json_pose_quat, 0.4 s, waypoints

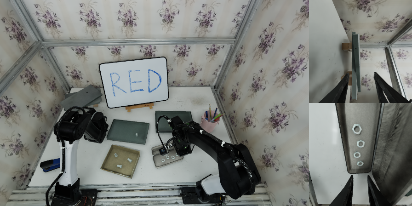R 202 -210 57, 7 1 -100, 95 30 7, 27. L 464 350 81, 67 74 -1, 2 0 100, 50. Camera -146 -66 863, 65 -2 -76, -2 -100 0
{"right": {"position": [0.202, -0.210, 0.057], "rotation": [0.024, 0.590, 0.806, 0.024], "gripper": 0.027}, "left": {"position": [0.464, 0.350, 0.081], "rotation": [0.249, 0.263, 0.662, 0.656], "gripper": 0.050}}

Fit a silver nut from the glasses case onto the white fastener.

{"right": {"position": [0.208, -0.203, 0.034], "rotation": [0.028, 0.593, 0.804, 0.040], "gripper": 0.028}, "left": {"gripper": 0.051}}
